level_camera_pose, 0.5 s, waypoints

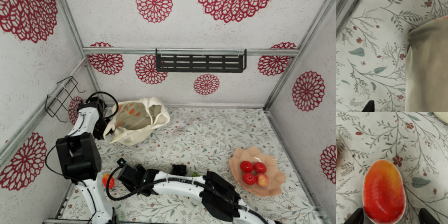R -181 784 337, -41 75 52, 68 -13 72, 63. L -333 702 517, -5 98 17, 81 -6 58, 39. Camera 818, -1 71 70, 100 1 0
R455696334459575552568487572063 L417676379495598517581494558039

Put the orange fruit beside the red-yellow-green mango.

R470676326452571551565490575064 L417676379495598517581494558040
